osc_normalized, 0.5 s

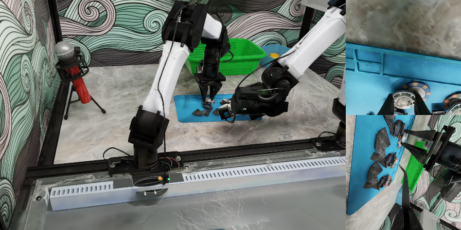R 175 -39 96, 94 -1 -35, 34 30 89, 8. L 331 36 22, -2 3 -100, 6 -100 -3, 27. Camera -662 364 557, 84 -17 -51, -18 -98 2

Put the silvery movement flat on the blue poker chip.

[0.000, 0.000, 0.000, 0.000, 0.000, 0.000, 1.00, -0.006, -0.022, 0.001, -0.001, 0.003, 0.000, 0.52]
